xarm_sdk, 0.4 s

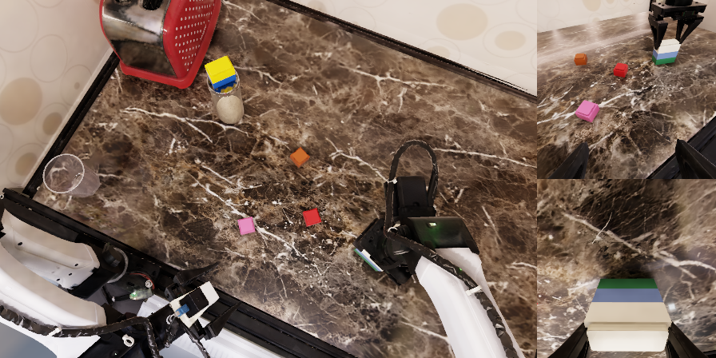R 246 -184 60, -2 -1 -100, -35 -94 1, 63. L 64 65 100, 79 -48 -38, -52 -85 -1, 77. Camera 130 -3 771, 23 11 -97, 41 -91 -1
right.set_servo_cartesian([246.2, -184.2, 59.5, 179.3, 1.0, -20.2])
right.set_gripper_position(561)
left.set_servo_cartesian([63.7, 64.5, 100.4, -179.0, -67.5, -32.5])
left.set_gripper_position(688)

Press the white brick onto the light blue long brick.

right.set_servo_cartesian([254.4, -180.1, 59.8, 180.4, -0.4, -20.2])
right.set_gripper_position(696)
left.set_servo_cartesian([63.7, 64.5, 100.5, -179.0, -67.5, -32.5])
left.set_gripper_position(690)
